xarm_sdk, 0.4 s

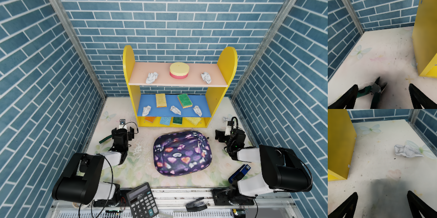R 365 -355 44, 84 -9 -53, -11 -99 -1, 83. L 368 316 85, 88 26 -39, 19 -96 -19, 87. Camera -57 61 798, 64 -1 -77, -1 -100 1
right.set_servo_cartesian([364.9, -355.5, 43.6, -179.1, -58.1, -7.4])
right.set_gripper_position(755)
left.set_servo_cartesian([367.5, 316.1, 85.1, -153.7, -64.0, -12.6])
left.set_gripper_position(788)

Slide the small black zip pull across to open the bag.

right.set_servo_cartesian([360.6, -342.5, 56.0, -178.9, -55.9, 5.1])
right.set_gripper_position(628)
left.set_servo_cartesian([367.5, 266.6, 128.9, -162.4, -64.6, -5.7])
left.set_gripper_position(751)
